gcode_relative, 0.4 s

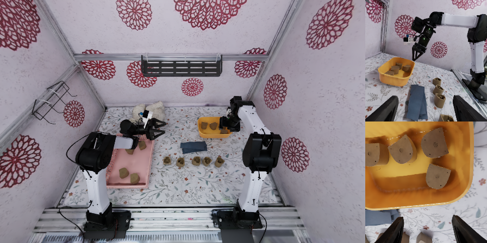R 450 -313 119, 18 10 -98, -16 -98 -13, 63. L 407 63 194, 2 -100 8, -96 0 28, 71. Camera -52 -41 799, 64 -1 -77, -1 -100 0

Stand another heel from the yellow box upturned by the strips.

T1 G91 G1 X25.1 Y-3.9 Z-12.7 A-1.2 B2.5 C-7.2 S63.9
T2 G91 G1 X0.0 Y0.0 Z0.0 A0.0 B0.0 C0.0 S72.1
